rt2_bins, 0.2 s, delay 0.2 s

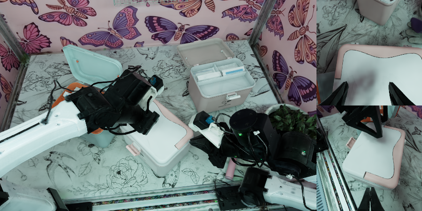R 118 -122 211, 42 69 -59, 85 -53 0, 0. L 228 1 204, 40 -43 -81, -75 -66 -2, 62. Camera -128 5 782, 55 -6 -83, -10 -99 0

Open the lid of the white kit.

0 127 128 127 128 127 130 255 114 139 126 133 133 125 81
